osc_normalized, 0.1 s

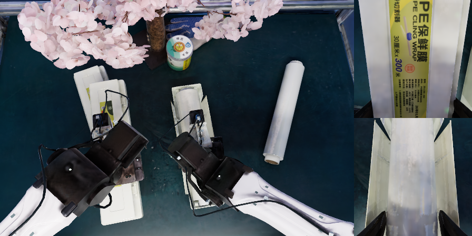R 301 -55 59, 55 7 -83, 13 -99 1, 68. L 238 142 145, 24 4 -97, 15 -99 -1, 86. Camera 151 3 769, 30 -1 -95, -3 -100 0

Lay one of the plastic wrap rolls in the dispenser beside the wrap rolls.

[0.002, 0.002, 0.054, 0.000, 0.000, 0.000, -0.41, 0.000, 0.000, 0.000, 0.000, 0.000, 0.000, 0.06]
